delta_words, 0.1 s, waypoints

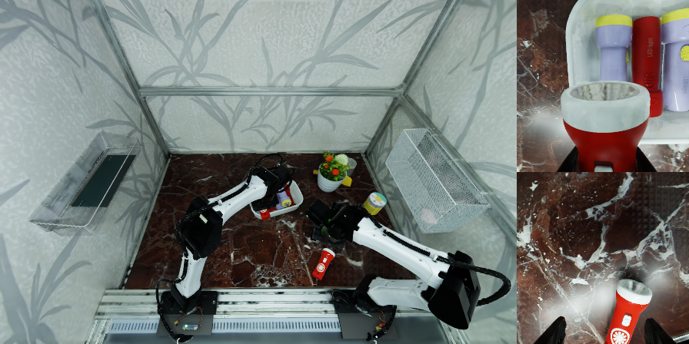R 247 757 311, 10 96 26, 93 1 -38, 59. L 15 758 449, -10 96 25, 96 2 29, 37. Camera 882, 0 77 64, 100 0 0

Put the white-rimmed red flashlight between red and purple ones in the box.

R right 9 down 37 near 61 cw 10 tipright 1 open 3 L right 19 down 3 away 69 tipaway 1 cw 6 close 37
